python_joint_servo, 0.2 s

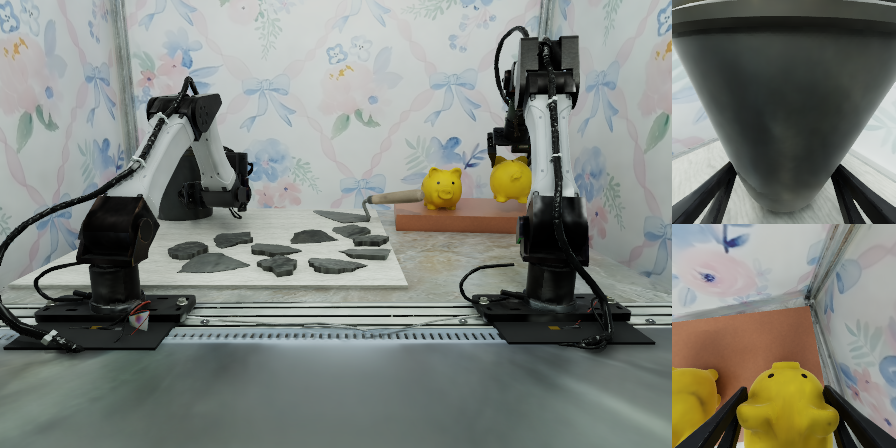R joints -15 132 128 -51 -2 -2, 565 -456 162, 56 -13 -82, -23 -97 0, 80. L joints -7 143 86 50 -57 -7, 595 363 79, 66 75 -9, 75 -66 1, 92. Camera -598 2 275, 97 -1 -23, -1 -100 0
right.servo_j([-0.267, 2.297, 2.226, -0.884, -0.029, -0.037])
right.gripper.move(0.080)
left.servo_j([-0.127, 2.493, 1.497, 0.868, -0.991, -0.119])
left.gripper.move(0.092)

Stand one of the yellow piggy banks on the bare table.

right.servo_j([-0.268, 2.289, 2.214, -0.873, -0.030, -0.038])
right.gripper.move(0.060)
left.servo_j([-0.090, 2.501, 1.505, 0.878, -1.008, -0.107])
